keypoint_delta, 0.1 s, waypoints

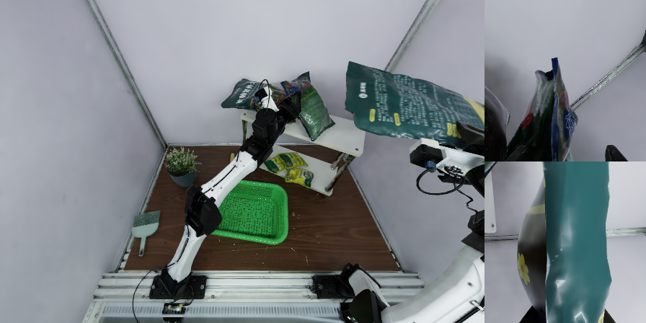R 437 238 270, 9 -1 100, 6 -100 -1, 36. L 176 315 559, 53 -34 78, 31 -77 -55, 57. Camera 792, -1 76 65, 100 1 0

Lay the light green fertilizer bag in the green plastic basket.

R500500500502464499498536500 L504512510501515509499509499
